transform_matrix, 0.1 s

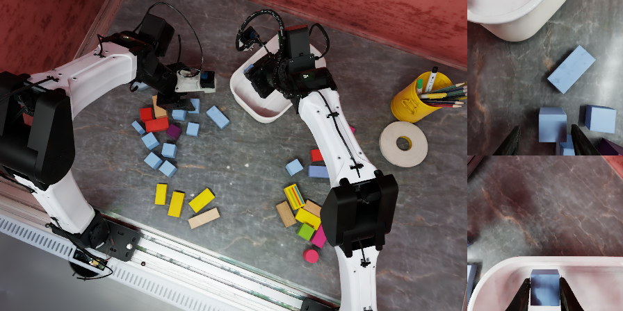R 500 92 79, 29 61 -73, 91 -42 1, 27. L 389 217 48, 14 -45 -88, -96 -29 -1, 49. Camera 125 13 786, 21 7 -97, 35 -94 1
right matrix: 0.297 0.909 0.292 0.500 0.671 -0.416 0.614 0.092 0.680 0.014 -0.733 0.079; gripper: 0.027
left matrix: 0.256 -0.956 0.142 0.389 -0.845 -0.293 -0.447 0.217 0.469 -0.005 -0.883 0.048; gripper: 0.049

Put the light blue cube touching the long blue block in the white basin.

right matrix: 0.321 0.909 0.266 0.498 0.683 -0.416 0.600 0.093 0.656 -0.011 -0.755 0.036; gripper: 0.016
left matrix: 0.257 -0.958 0.129 0.384 -0.847 -0.287 -0.448 0.216 0.466 0.006 -0.885 0.036; gripper: 0.048
